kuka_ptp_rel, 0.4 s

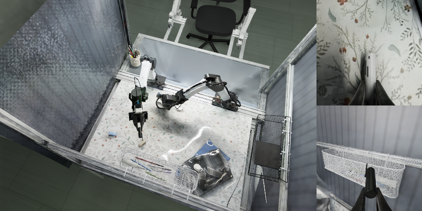R joints 7 103 93 22 -19 -2, 547 -177 439, 88 44 19, 44 -90 9, 17. L joints -63 121 79 -20 21 30, 159 -158 20, -14 -55 -82, -98 18 4, 14. Camera 866 33 1448, -43 -14 -89, -32 95 0

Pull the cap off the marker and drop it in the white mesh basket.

R: PTP_REL {A1 1.67, A2 13.39, A3 18.77, A4 -0.38, A5 7.78, A6 0.23}
R: GRIP(0.0)
L: PTP_REL {A1 -0.21, A2 0.75, A3 0.64, A4 -0.56, A5 -0.57, A6 0.14}
L: GRIP(0.0)
